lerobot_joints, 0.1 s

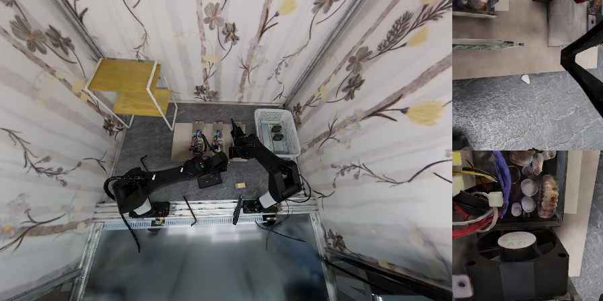R joints 23 98 66 -55 6 22, 292 -197 60, 9 -8 -99, 1 -100 8, 95. L joints -61 104 68 -19 -1 -67, 224 -94 81, 30 -49 -82, -1 -86 51, 0. Camera -5 -37 856, 38 -9 -92, -2 -100 8
{"right_j1.pos": 23.3, "right_j2.pos": 97.8, "right_j3.pos": 66.4, "right_j4.pos": -55.2, "right_j5.pos": 6.2, "right_j6.pos": 22.3, "right_grip.pos": 99, "left_j1.pos": -60.8, "left_j2.pos": 103.7, "left_j3.pos": 68.2, "left_j4.pos": -19.1, "left_j5.pos": -1.3, "left_j6.pos": -66.7, "left_grip.pos": 0}

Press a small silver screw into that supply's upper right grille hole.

{"right_j1.pos": 21.7, "right_j2.pos": 96.8, "right_j3.pos": 75.1, "right_j4.pos": -63.3, "right_j5.pos": 5.7, "right_j6.pos": 16.9, "right_grip.pos": 93, "left_j1.pos": -60.8, "left_j2.pos": 103.7, "left_j3.pos": 68.2, "left_j4.pos": -19.1, "left_j5.pos": -1.3, "left_j6.pos": -66.7, "left_grip.pos": 0}
